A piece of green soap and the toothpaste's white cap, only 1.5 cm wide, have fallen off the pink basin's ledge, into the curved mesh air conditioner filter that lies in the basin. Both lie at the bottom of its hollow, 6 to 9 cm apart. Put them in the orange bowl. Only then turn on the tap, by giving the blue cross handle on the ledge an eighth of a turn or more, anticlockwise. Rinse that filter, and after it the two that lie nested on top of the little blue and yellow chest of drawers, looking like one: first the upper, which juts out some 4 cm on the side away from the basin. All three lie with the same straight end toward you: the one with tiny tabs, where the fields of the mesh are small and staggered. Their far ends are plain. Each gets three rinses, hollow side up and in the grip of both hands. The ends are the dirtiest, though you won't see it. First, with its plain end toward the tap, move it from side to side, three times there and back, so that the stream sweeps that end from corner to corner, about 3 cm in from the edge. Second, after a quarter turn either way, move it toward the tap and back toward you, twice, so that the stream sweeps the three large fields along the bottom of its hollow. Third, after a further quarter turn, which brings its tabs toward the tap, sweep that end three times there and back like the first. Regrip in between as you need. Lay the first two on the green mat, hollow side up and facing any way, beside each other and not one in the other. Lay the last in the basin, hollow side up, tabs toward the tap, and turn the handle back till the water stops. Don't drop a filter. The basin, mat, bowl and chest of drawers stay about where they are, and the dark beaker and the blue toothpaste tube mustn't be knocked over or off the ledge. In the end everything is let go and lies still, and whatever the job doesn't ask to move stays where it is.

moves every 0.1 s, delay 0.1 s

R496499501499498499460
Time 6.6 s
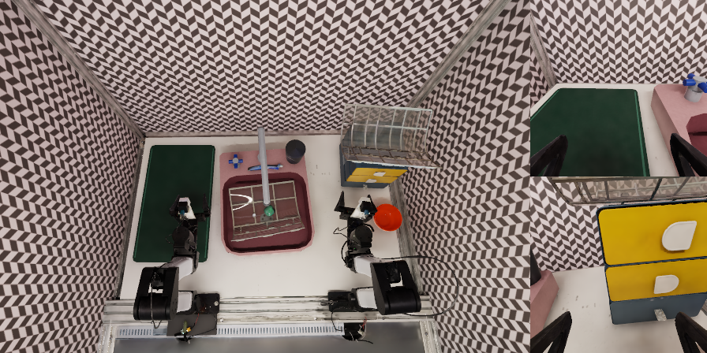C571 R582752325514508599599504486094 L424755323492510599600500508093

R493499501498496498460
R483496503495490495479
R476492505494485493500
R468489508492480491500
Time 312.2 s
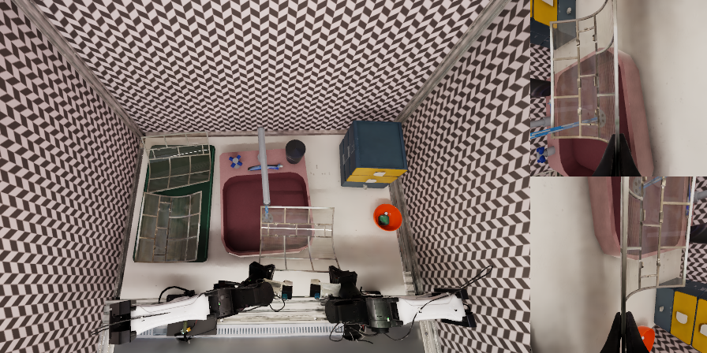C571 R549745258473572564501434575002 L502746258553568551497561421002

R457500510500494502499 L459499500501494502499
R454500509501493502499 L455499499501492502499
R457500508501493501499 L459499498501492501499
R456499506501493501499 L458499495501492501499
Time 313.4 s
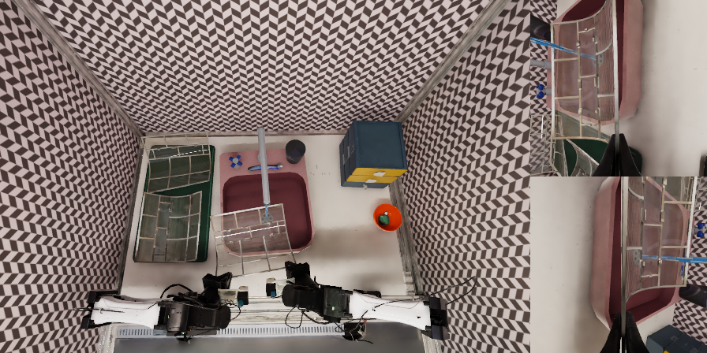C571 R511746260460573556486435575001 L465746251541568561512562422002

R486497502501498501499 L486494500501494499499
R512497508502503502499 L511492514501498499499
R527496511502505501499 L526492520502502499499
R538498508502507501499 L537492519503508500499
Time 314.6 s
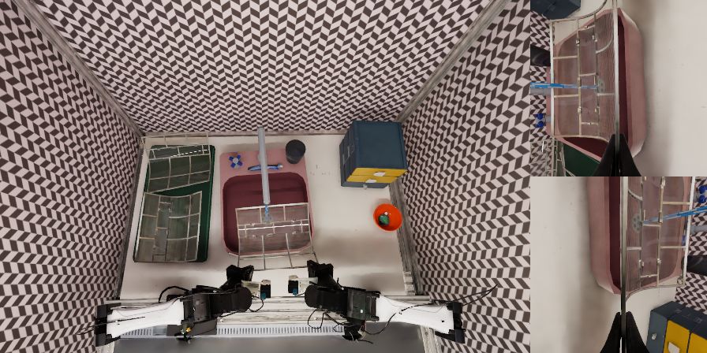C571 R533746262468572561494434575002 L486746258547568556505561421002

R527501496500507501499 L527494505502506500499
R520502496500506501499 L521496503502505501499
R517501496500505502499 L518496502501505501499
R518501496500506502499 L519496503501505501499
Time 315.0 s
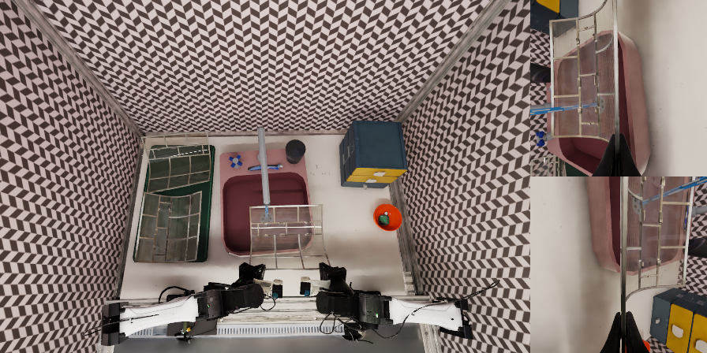C571 R542745260471572563498434575002 L495746258550568553500562421002

R517501497500505501499 L518496503502504501499
R514501498500505501499 L515496502502504501499
R512500499500504502499 L512496502502503501499
R511500499500504502499 L511495502502503501499
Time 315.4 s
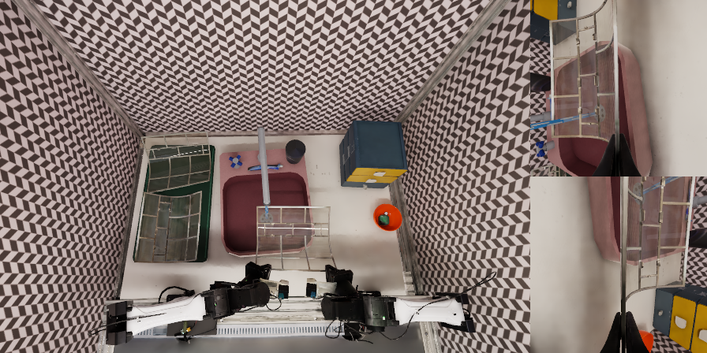C571 R547746258473572564500434575002 L500746258552568552498561421002

R511500499500504502499 L512495502502503501499
R511499499500504502499 L511495502502503501499
R510499499500504502499 L510495502502502501499
R507499500501503502499 L507495502
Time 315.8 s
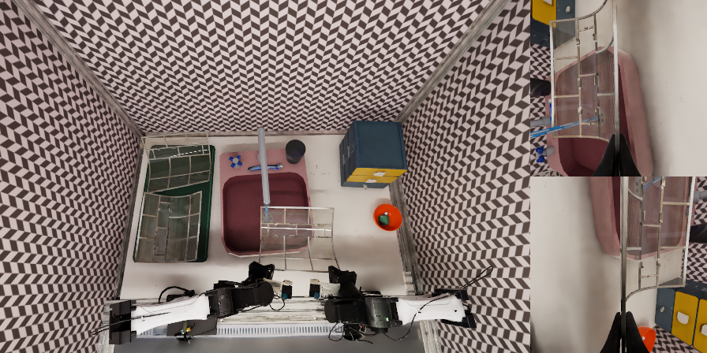C571 R550746258474573564502434575002 L502746258553568550496561421002

R504498501501503502499 L505495502
R503498502501503502499 L503495503
R502498502 L502495503
R502498502 L502495503
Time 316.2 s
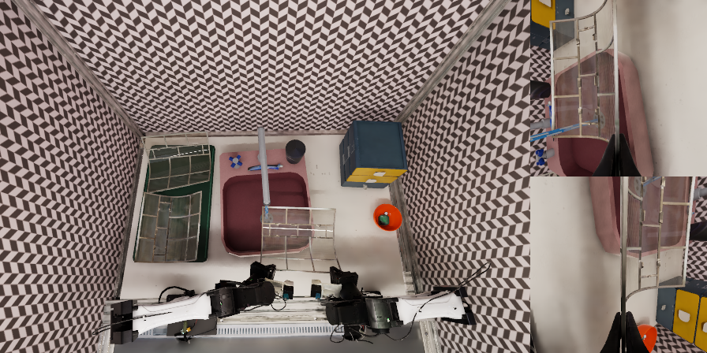C571 R550746257474573564502434575002 L503746258553569550496561421002

R502498502 L502495503
R502498503 L502495503
R501498502 L501496503
R500499502 L500497502
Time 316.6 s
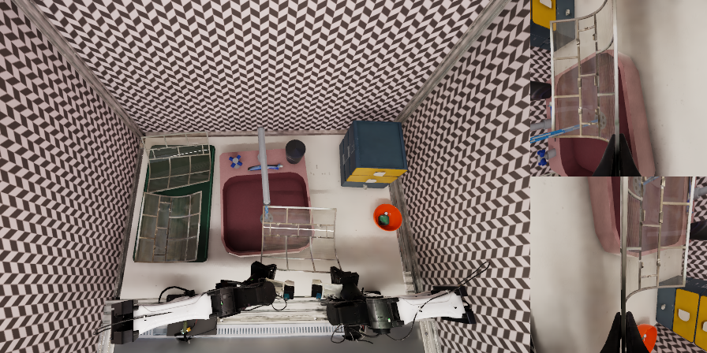C571 R551746257474572564503434575002 L504746258553569550495562421002

L500498502
L500498501
hold
hold
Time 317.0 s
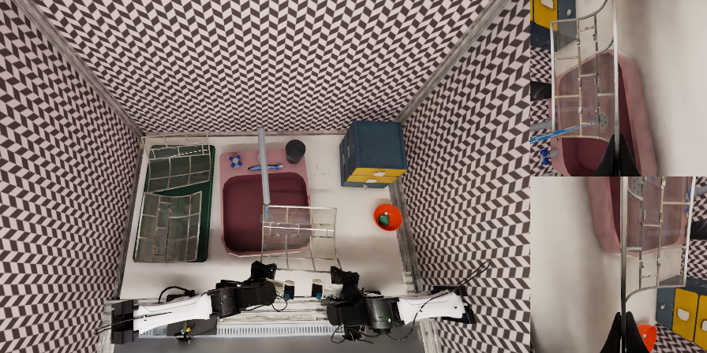C571 R551745257474572565504434575002 L504745259552568551495562422002

hold
hold
R485500504500497500499 L486499500499497499499
R471500508500495500499 L471500500499495500499
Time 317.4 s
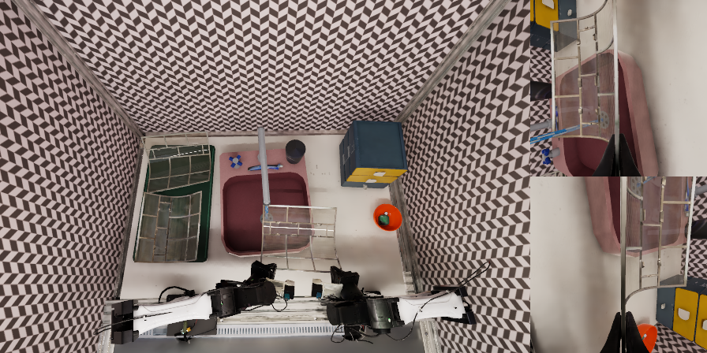C571 R551745258474572565505434575002 L504745259552568552494563423002

R462500510500493500499 L464500499498494500499
R456501509500490500499 L457503496498493500499
R454502507500489500499 L455504494497491499499
R458503506500490500499 L460505493497492499499
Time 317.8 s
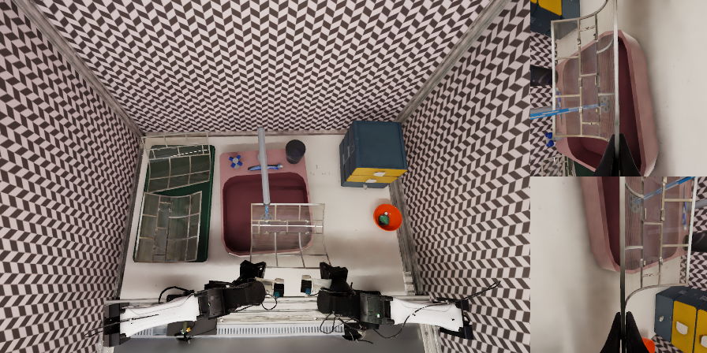C571 R540745261470571563503434575002 L493744260548568555498564423002

R456502503500489500499 L458505490497492499499
R456501502500489499499 L458504488497491498499
R460500500500490499499 L462505488497492498499
R459501498500490499499 L461505486497491498499
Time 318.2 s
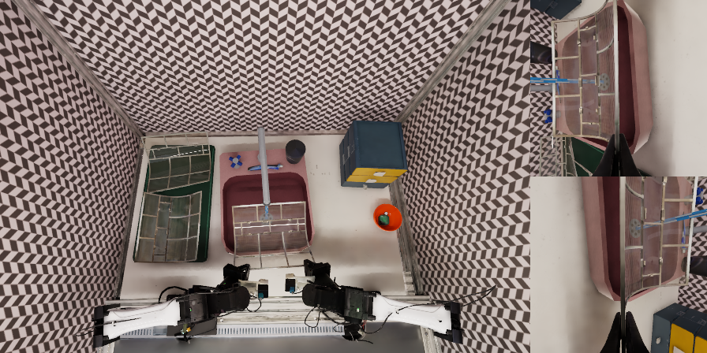C571 R527745263465571561498435576002 L480743258543569558503564423002

R458502496500489498499 L461506483497491498499
R462503496500490498499 L465506484497492497499
R461503493500490498499 L464506482497491497499
R460503491500490498499 L464506480497491497499
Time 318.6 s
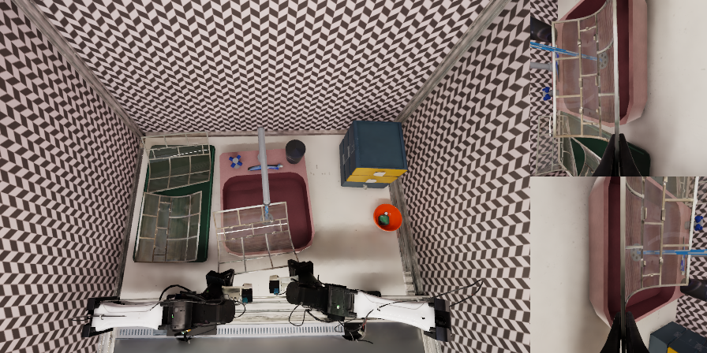C571 R513745262460572557491435576002 L467743254539569561508564423002

R463502491501491498499 L465505481497491496499
R489501498501496498499 L489502496497494497499
R514500504502500499499 L513500510497498497499
R529499508502502499499 L529499515498502497499
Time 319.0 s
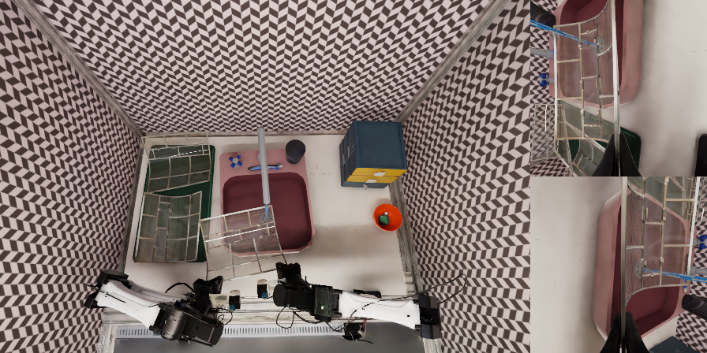C571 R505746260458573554487436576001 L459744249536569563512563423002

R539501505502504498499 L539501514499507497499
R545502502501505498499 L545502514500509497499
R544504500500505497499 L543504512499509497499
R546505498500505497499 L546505510499510497499
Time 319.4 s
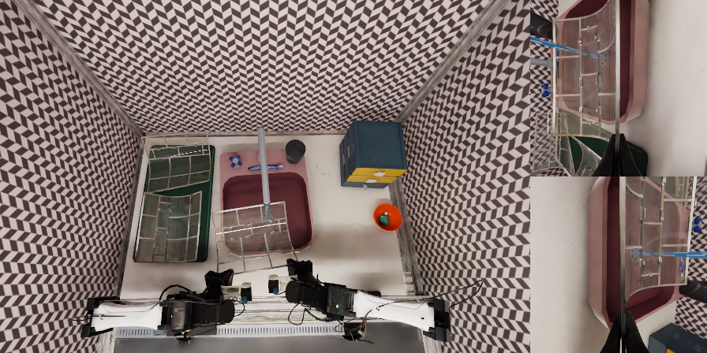C571 R516745263460571558492435575001 L469743255539569561510563423002

R546506496500505497499 L546505509499510497499
R542506495499505497499 L542505507499509497499
R543505493499505498499 L543503505498509498499
R542504492499505498499 L543502504498509498499
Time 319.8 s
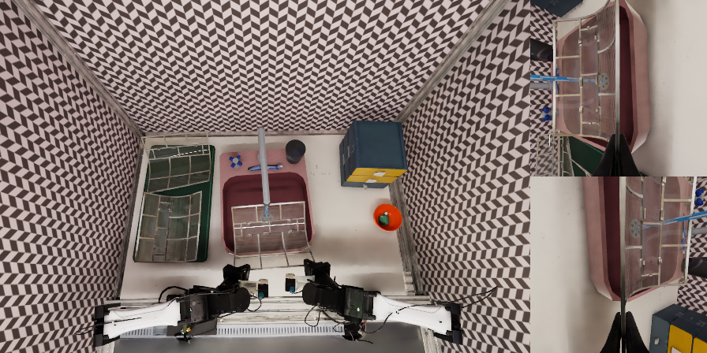C571 R530745263466572561497435576001 L483744258544569558504563422002

R539505492499505499499 L540502502499508499499
R541505490500506498499 L541502500499509498499
R540505488500506499499 L541503499498509499499
R538504487499506500499 L539503498498509499499
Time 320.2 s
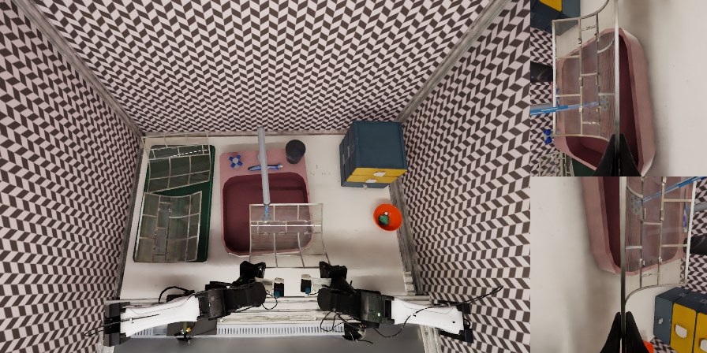C571 R543745261471572563502435576001 L496744260548569555498563422002

R511504495499501499499 L512504497498503499499
R484503503499497499499 L484505496498498499499
R467502507500493500499 L468504496498496499499
R457502507500491500499 L458505495498494499499
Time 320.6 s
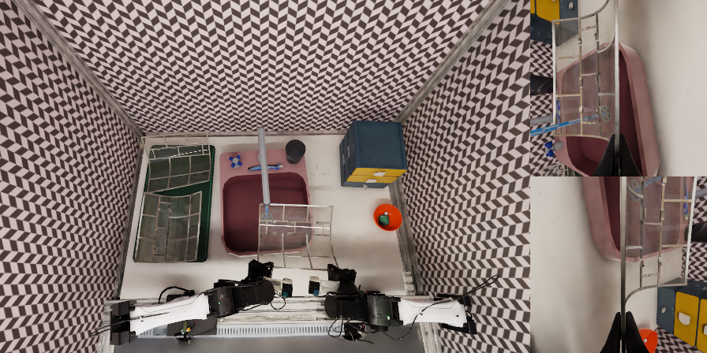C571 R547745260472572564505435576001 L500743260549569553495563423002

R454502506500489500499 L455505493498492499499
R457503505500490500499 L459506492497493499499
R456501503500489499499 L458505490497492498499
R456500501500489499499 L458505487497492498499
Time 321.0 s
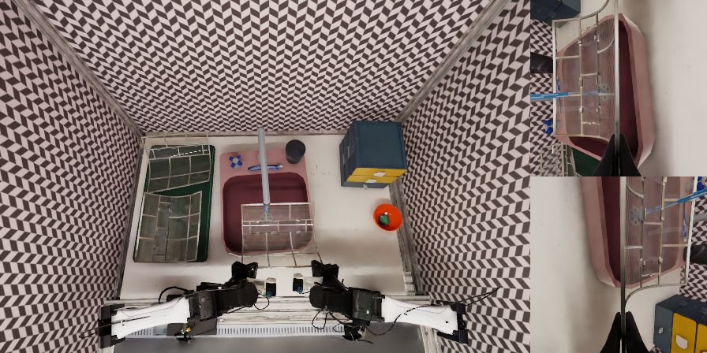C571 R533746262467571562501435576001 L486743260545569557500563423002

R460500499500489499499 L462505487497492498499
R459501497500489499499 L461506485497492498499
R459502496500489498499 L462506483497492498499
R462502495500490497499 L465506483498492497499
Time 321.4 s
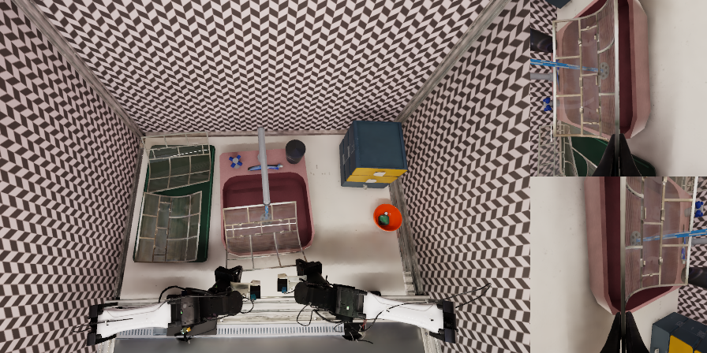C571 R520745263462572559495435576001 L473743256540569560506563423002

R461503493501490498499 L464506481497492497499
R460503491501490498499 L463507480497491497499
R463503491501491498499 L465506481497490497499
R482503504503495498499 L483505501499494497499
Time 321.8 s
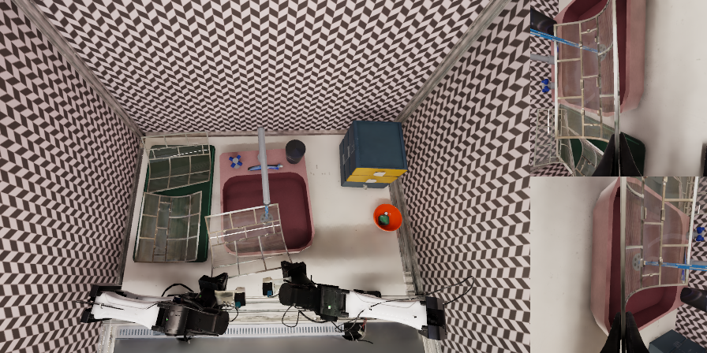C571 R508746260458572555488436576001 L462744250538569562510564424002

R501503517506499499499 L500505520501496497499
R515503528508501499499 L515506534504501497499
R523507529509502498499 L523510537507506499499
R527507529509503498499 L528510539509509499499
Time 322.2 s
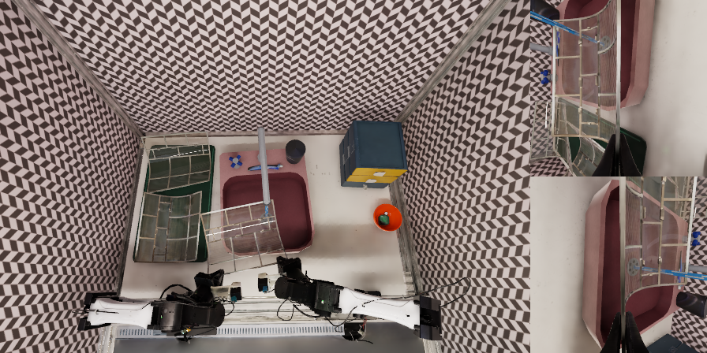C571 R506747266458570558489433573001 L460745255536568564515564424002

R521505520507502498499 L522507528507507499499
R520505520507502498499 L521506528508507499499
R521505522507502498499 L522507531508507499499
R525508527508503498499 L526509538508508499499
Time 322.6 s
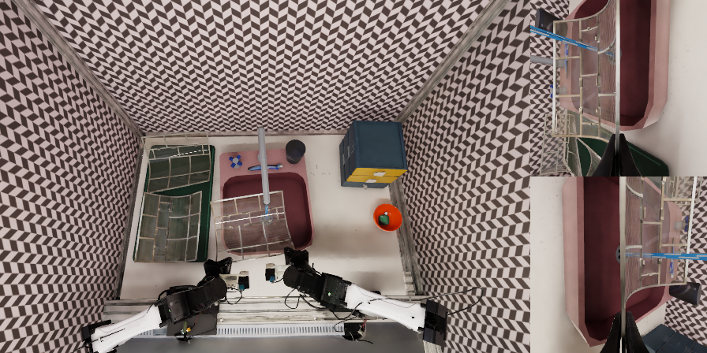C571 R513748274461566564492428569001 L466747265539563566510569428002

R519506520506502498499 L521507529506507498499
R516514518506502498499 L519514526506506498499
R514521518506501498499 L517523525506505498499
R512521515506500498499 L514523521505505498499
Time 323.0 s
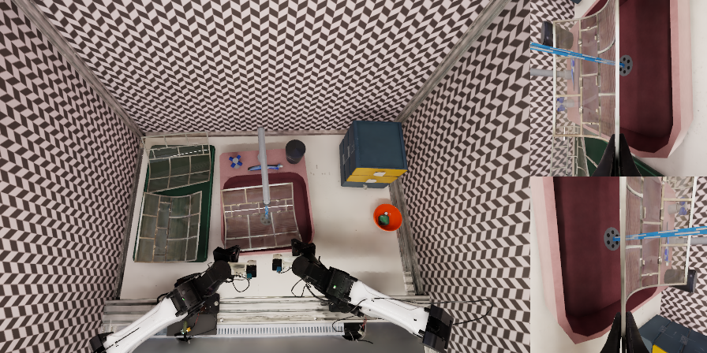C571 R519751281465563569495425566001 L472750275542560568506573432002

R509523511505499498499 L512524515504504497499
R504522507505498498499 L507524509504503497499
R501524504504498498499 L505526506503502498499
R500523503503498498499 L504525504502502498499
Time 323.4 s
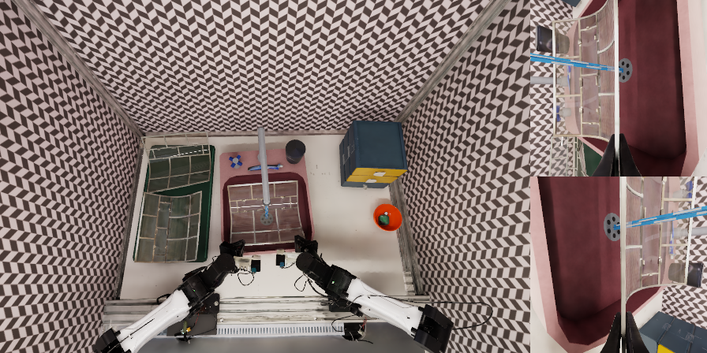C571 R523758285467561572497423564001 L476758280544558568504575434002

R500515502503497499499 L503517503
R499512502503497499499 L502514502501501497499
R499511501502497499499 L502513501501501497499
R499512500502497498499 L502515500
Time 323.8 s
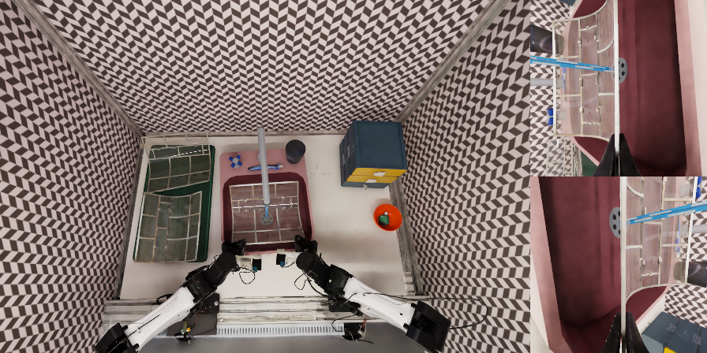C571 R523763286467560573497422563001 L476762282544557569503576435002

R499512500501497498499 L502515500500501497499
R499512500501497499499 L502514500
R499512500501497499499 L501513500
R499511499502497499499 L501512499
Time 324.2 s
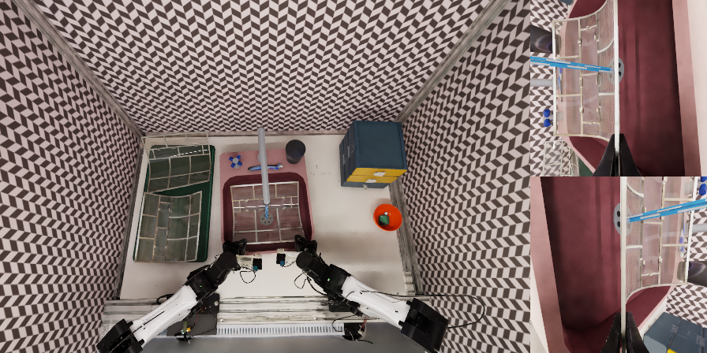C571 R524766286468560573497422563001 L477766282545557569503576435002

R498508499501497499499 L501509499
R498505498501497499499 L501507498
R498503498501497499499 L500505498
R498503498501497499499 L500505497
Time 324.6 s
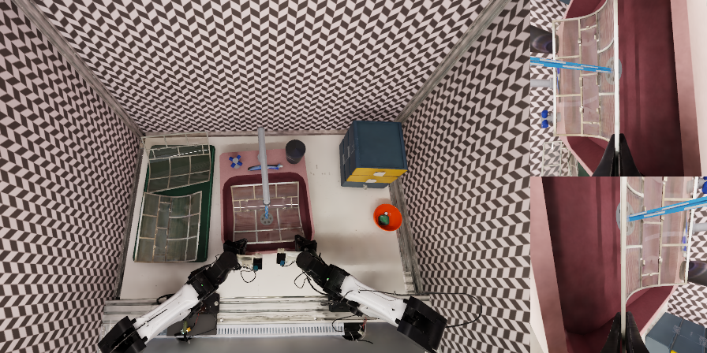C571 R524768287468560573497422563001 L477767283545557569503576435002

R498503498501497499499 L500505497
R498503498501497498499 L500505497499501497499
R498503497501497499499 L500505497
R499502497500497499499 L500504498
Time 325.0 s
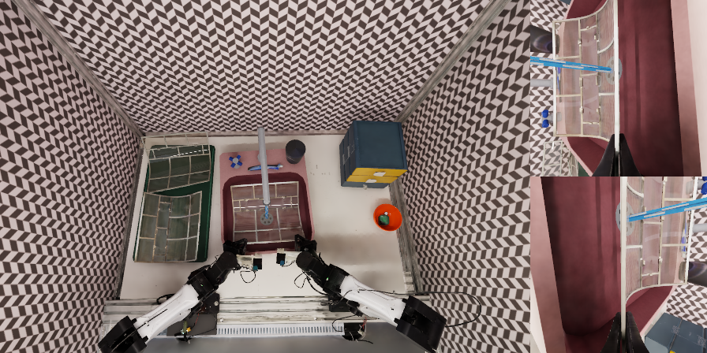C571 R524768287468559574497421562001 L477767283545556570503577436002

R499502497 L500503498
R499501498 L500502499
R499501497
R499501498
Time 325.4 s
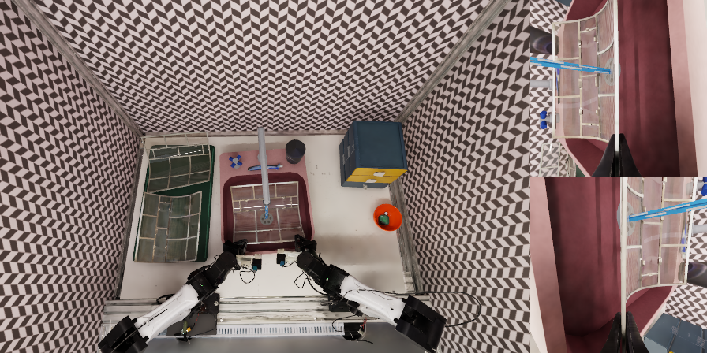C571 R524768287467559574496421561001 L477768283546556569504577436002

R500501498
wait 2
R500500499499499500540 L499500499500500500540
R499500499499499500540 L499500500500500500540
R500501499500500499527 L499500499500500501527
R502502500
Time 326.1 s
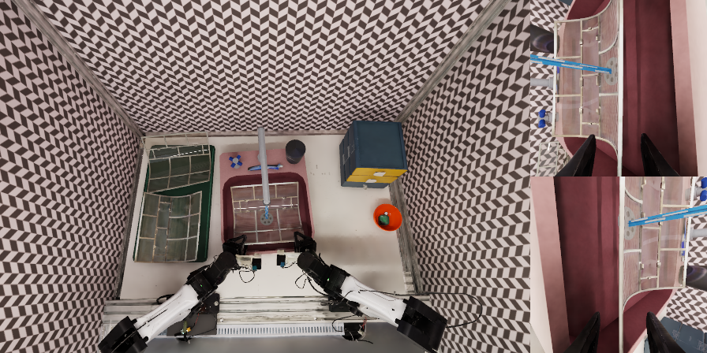C571 R523768286465559573496421562040 L477768283546555569505576435041

R503502501
R503502502
R503502501
R505497495 L496497494
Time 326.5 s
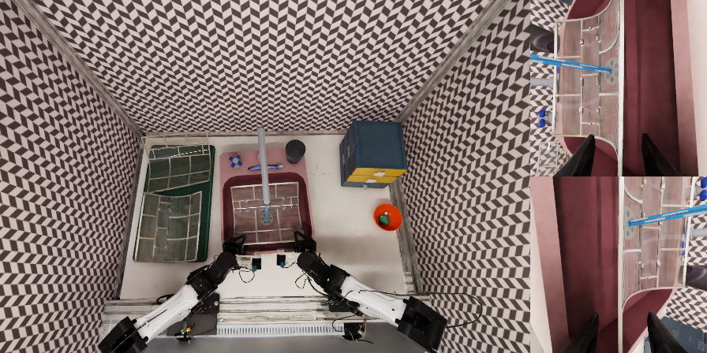C571 R523768286465559573496421561042 L477768283546555569506576435042

R507492488 L493492490
R519482477 L487478480500500500500
R531474470 L482469472498498500500
R543479475 L484464478496496499540
